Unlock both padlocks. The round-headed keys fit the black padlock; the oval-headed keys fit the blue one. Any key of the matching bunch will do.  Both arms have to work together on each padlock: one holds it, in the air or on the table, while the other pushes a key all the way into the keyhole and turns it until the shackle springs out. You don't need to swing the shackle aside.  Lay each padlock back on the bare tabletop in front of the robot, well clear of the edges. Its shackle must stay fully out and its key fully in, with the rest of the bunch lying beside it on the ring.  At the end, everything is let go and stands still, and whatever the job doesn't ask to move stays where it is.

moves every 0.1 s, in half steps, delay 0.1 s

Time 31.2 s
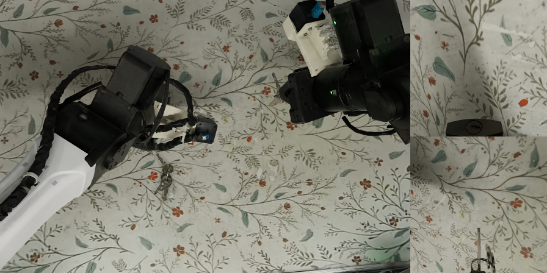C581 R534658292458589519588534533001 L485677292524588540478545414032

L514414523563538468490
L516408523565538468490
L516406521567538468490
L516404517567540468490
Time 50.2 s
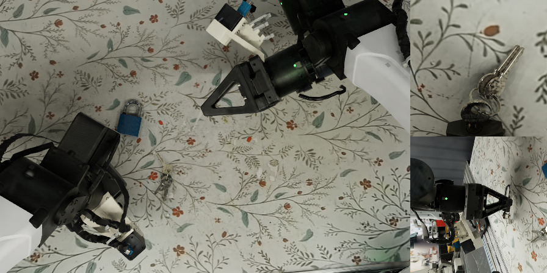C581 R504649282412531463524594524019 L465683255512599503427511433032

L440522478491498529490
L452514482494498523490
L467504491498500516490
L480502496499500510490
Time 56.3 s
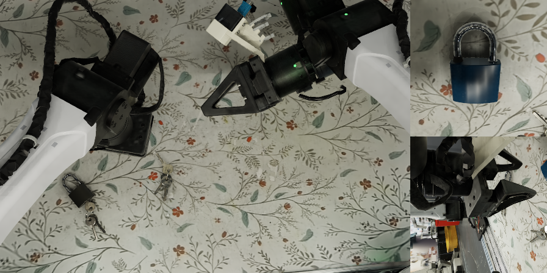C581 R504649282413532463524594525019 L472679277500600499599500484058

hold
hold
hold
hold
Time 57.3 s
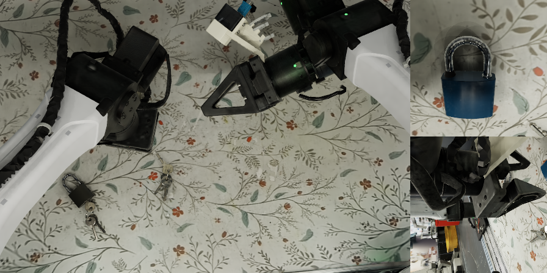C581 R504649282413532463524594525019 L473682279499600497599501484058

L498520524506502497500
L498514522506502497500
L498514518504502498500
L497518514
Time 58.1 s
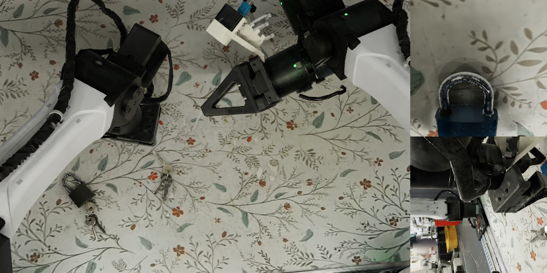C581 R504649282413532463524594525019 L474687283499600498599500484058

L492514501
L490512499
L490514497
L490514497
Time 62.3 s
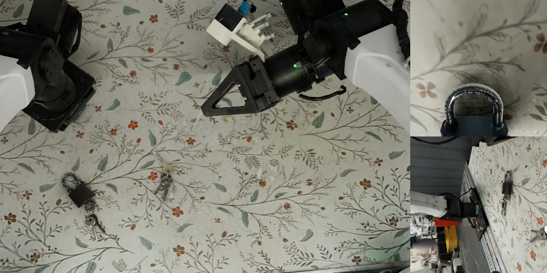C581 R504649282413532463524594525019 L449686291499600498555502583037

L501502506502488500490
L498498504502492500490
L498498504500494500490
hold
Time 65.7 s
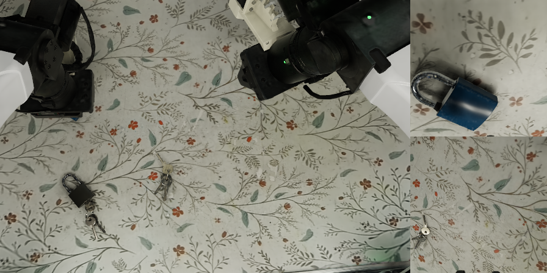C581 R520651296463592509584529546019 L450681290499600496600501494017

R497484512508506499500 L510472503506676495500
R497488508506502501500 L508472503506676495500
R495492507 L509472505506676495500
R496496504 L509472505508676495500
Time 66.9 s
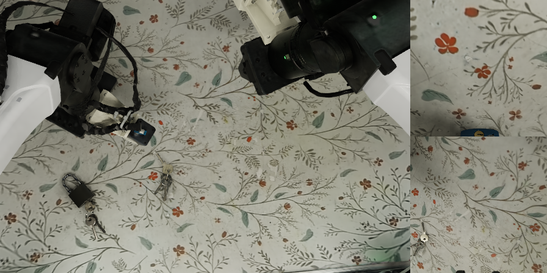C581 R520649298464592514585527545019 L460679287499600496451496413017

L567482462504540498500
L565480464504538498500
L563480466506536497500
L544480476506526497500
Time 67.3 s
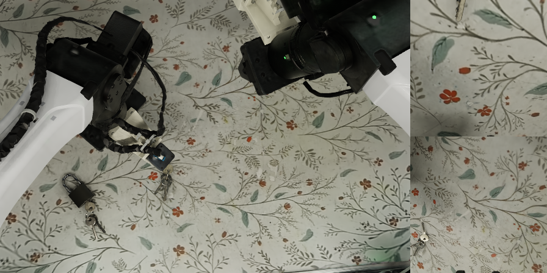C581 R520649298464592514585527545019 L470680282498600496435495424017

L534480481504522498500
L529480485506520497500
L531480485506520497500
L533480485506518495500
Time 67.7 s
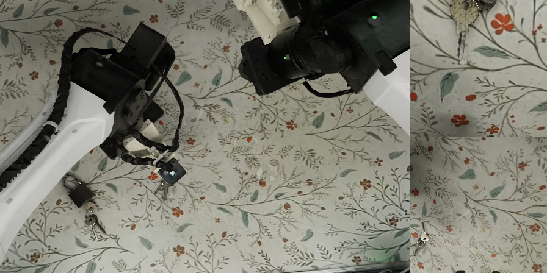C581 R520649298463592514585527545019 L476680278497600496427495432017

L531480487504516496500
L525482490504514496500
L525480492504514496500
L527482491504514496500
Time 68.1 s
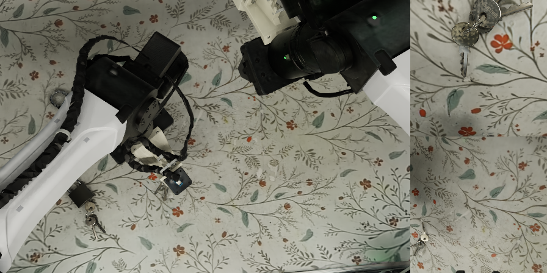C581 R520649298463592514585527545019 L479680277497600496423495436017

L527482491504514496500
L524482494504512496500
L518482496504508496500
L514482499504506496500
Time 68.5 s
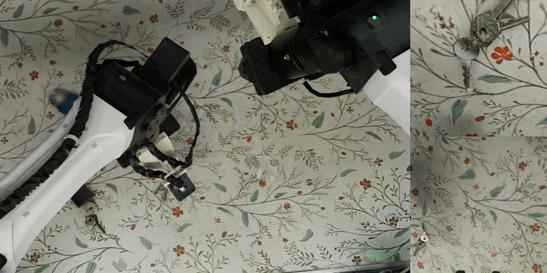C581 R520649298463592514585527545019 L480680275497600496421495439017

L512482501504506496500
L512482501504506496500
L512482501504506496500
L512482501504504496500
L510484499
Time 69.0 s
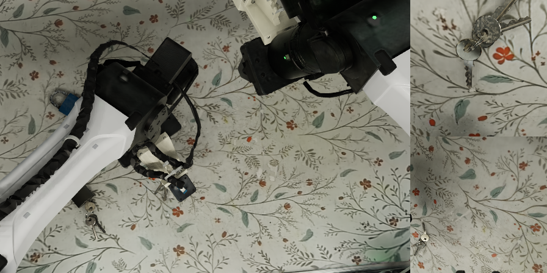C581 R520649298463592514585527545019 L481679276498600497420496440017

L506486497
L502490498
L500492498
hold
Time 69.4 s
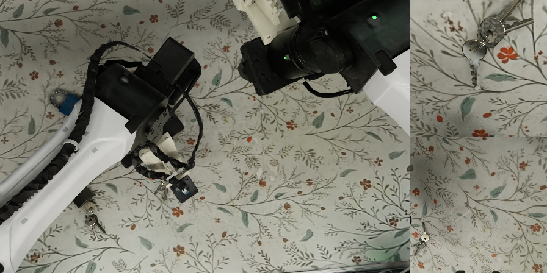C581 R520649298463592514585527545019 L482678276499600499419498441017

hold
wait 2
L511514489
L518526478
L524534474
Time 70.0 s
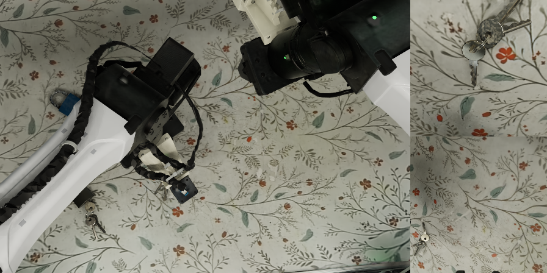C581 R520649298463592514585527545019 L483678275499600498419498441017

L519538472
L514532483
L507532491
L506530495
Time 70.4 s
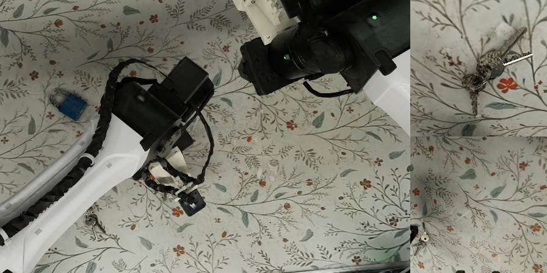C581 R520649298463592514585527545019 L486681271499600498418497443017

L504532498502498500500
L502534496
L502536496
L500538496
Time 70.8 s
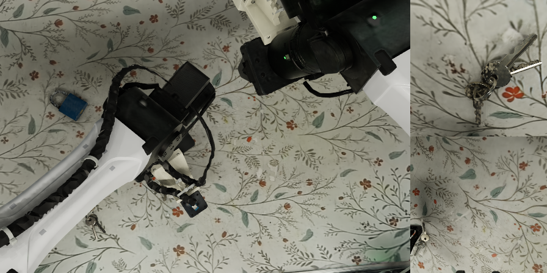C581 R520649298463592514585527545019 L486683271499600499418499443017

L500532498
L500528496
L497526494
L495526494
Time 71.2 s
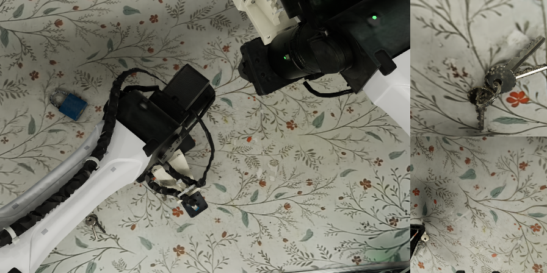C581 R520649298463592514585527545019 L487684271500600500418500443017

L495526492496498504500
L495526492496498504500
L495524494
L496520496
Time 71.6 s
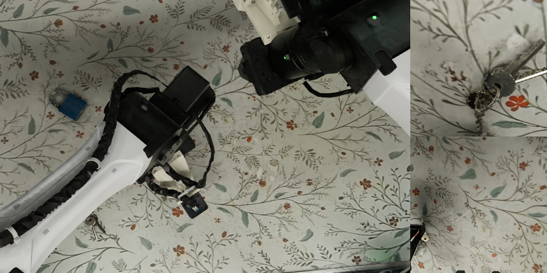C581 R520649298463592514585527545019 L487685271500600500418500442017

L496516498
L498508500
hold
hold
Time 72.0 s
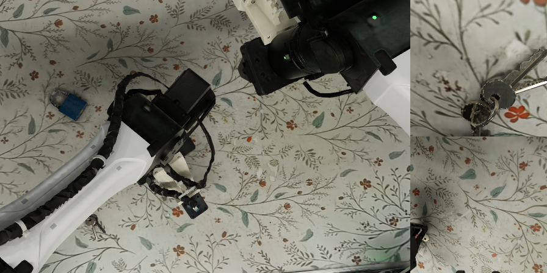C581 R520649298463592514585527545019 L486688270499600498419498442017

L498502500
L498504500
L498506500
L498510500
L498510500
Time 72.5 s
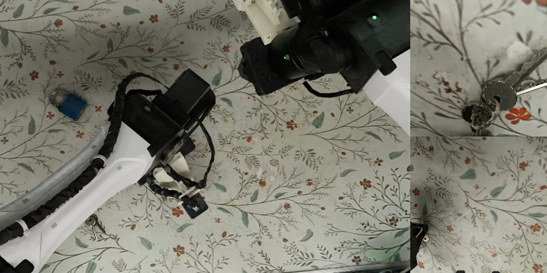C581 R520649298463592514585527545019 L486688270499600499419499442017

L498512498
L498508498
L498504500
hold
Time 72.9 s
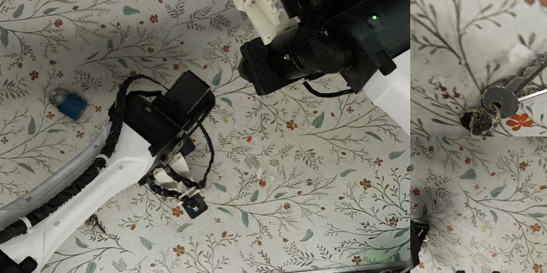C581 R520649298463592514585527545019 L486689270499600498419498442017

L498504500
L498504500
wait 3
L498504500500500500489
L498504500500500500489
L496504498
L496502496
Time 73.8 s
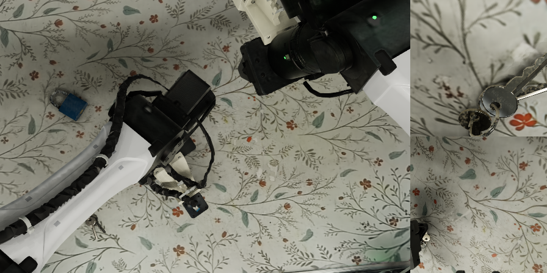C581 R520649298463592514585527545019 L487689271500600499419499442005

L496502496
L496502496
L496480496498500502506
L496458496
L496438498509498489500
L502418504524496476500
L509408513537494462500
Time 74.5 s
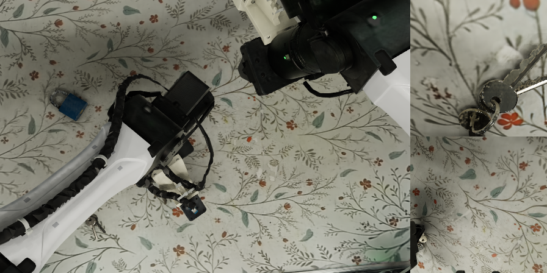C581 R520649298463592514585527545019 L485688269499600498419498442005

L518404520542492454500
L525418532546492450500
L528428538545492448500
L530432541545492446500
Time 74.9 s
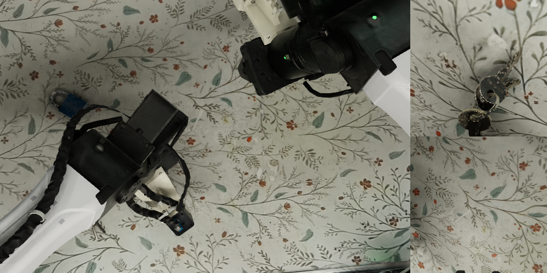C581 R520649298463592514585527545019 L483679267514598514422520441005

L537428549547492443500
L539426553551492441500
L541422552553492441500
L541418554555492441500
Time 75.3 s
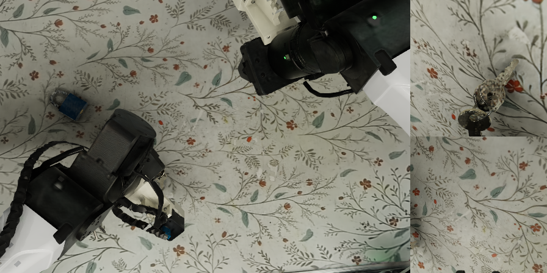C581 R520649298463592514585527545019 L483677268531590530430543443005

L542412558557494438500
R480498480500496500500 L542408558555494441500
R458494458500488500500 L540404559553494443500
R449492447500486500500 L539400555549496447500
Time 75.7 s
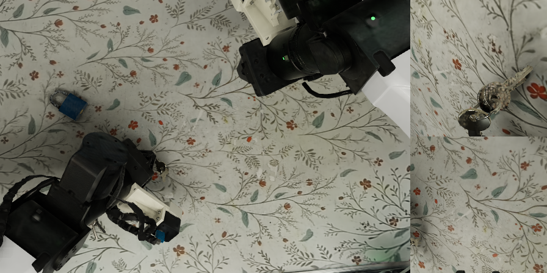C581 R518648297463592513584527547019 L484676270545577545442564449005

R446492439498486498500 L537396553549496447500
R450494440498490498500 L533394549551496447500
R457498446498492496500 L533396547549496449500
R457500452500492496500 L530392545549496449500
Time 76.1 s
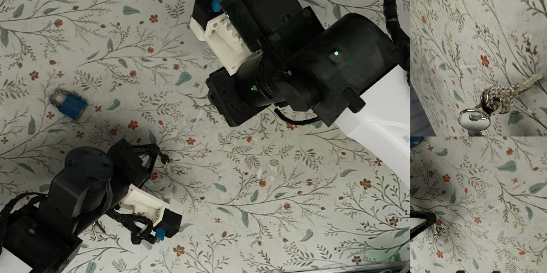C581 R508647286460591509578528556019 L485675273554563556454578457005

R464502461500492496500 L530390545550496451500
R471504471500494496500 L526396544546496454500
R478504480502496496500 L522404538542498460500
R483512494502498496500 L521404536540498460500
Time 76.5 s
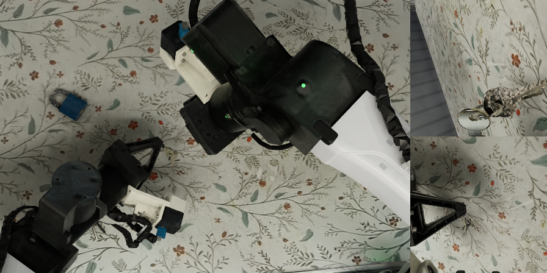C581 R501646278460592505573529562019 L487671275560548564466588466005

R488520503502498496500 L519404532539498462500
R491524509 L519408530537498464500
R489530511502498496500 L517408529535498467500
R487534511502496496500 L515410527533498469500
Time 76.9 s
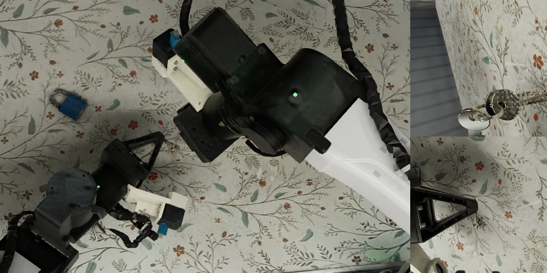C581 R499646277460591504571529564019 L488669277563538568474593473005

R487540509500494496500 L512412525533498469500
R487546509500494496500 L512416523533498469500
R489544507500494496500 L510420521530498473500
R489536507 L510420519528500475500
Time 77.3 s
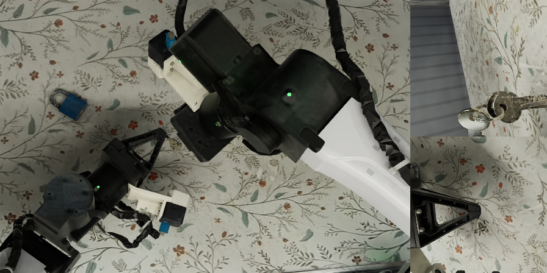C581 R498648277460591504570528566019 L489668278564530571480595477005

R489530507 L510418519526500477500
R491526507 L508424517524500480500
R493528507 L508432517520500482500
R492528505 L507438513519500484500
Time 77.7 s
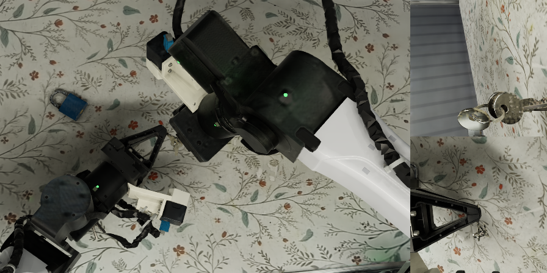C581 R498649277459591504569528567019 L489665279565525572484597481005

R494524505 L507448511515500487500
R498514502 L507456509513500491500
R498504500 L505464510509500493500
L505474506508500495500
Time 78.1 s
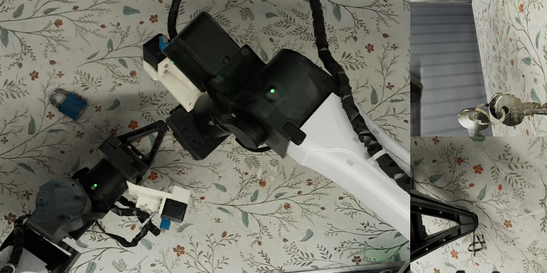C581 R497652278461592503569527567019 L489661280566519573488598486005

L502486502
hold
hold
hold
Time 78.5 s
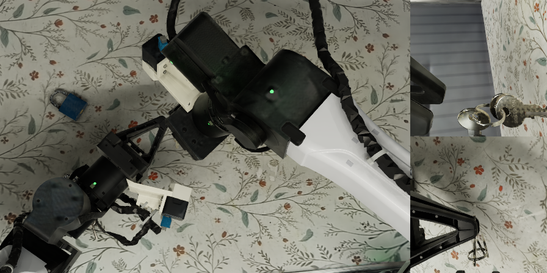C581 R497652278460592503569527567019 L490658280566515573490599488005

hold
hold
L500504500
L498504500
L498504500
L500504500
L500504500
L500504500
L500504500
L500504500
L498504500
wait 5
R500508496
R499514494
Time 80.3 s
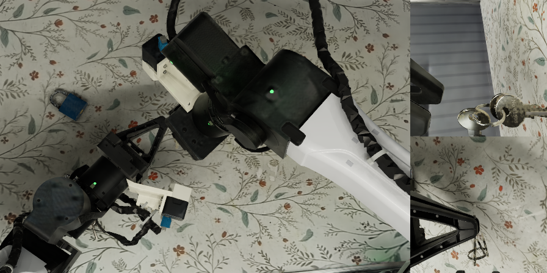C581 R497652278461592503569527567019 L490658280566515573490599488005

R495516492
R492508497
R488504503504502504500
R487502507504502504500
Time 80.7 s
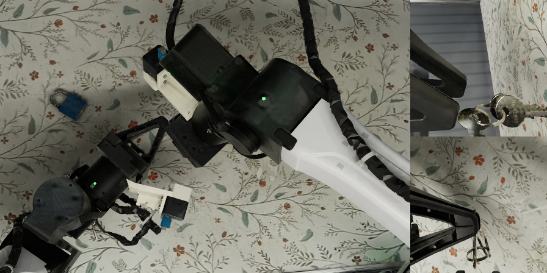C581 R497656275463593501569527567019 L490658280566515573490599488005

R487504509504502504500
R489504509504502504500
R491504507
R493502507
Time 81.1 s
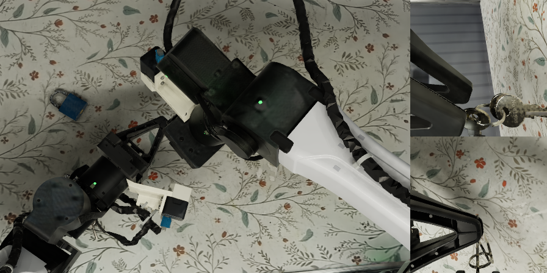C581 R496657275462593502569527567019 L490658280566515573490599488005

R493500507
R495500507
R495500507
R497500506
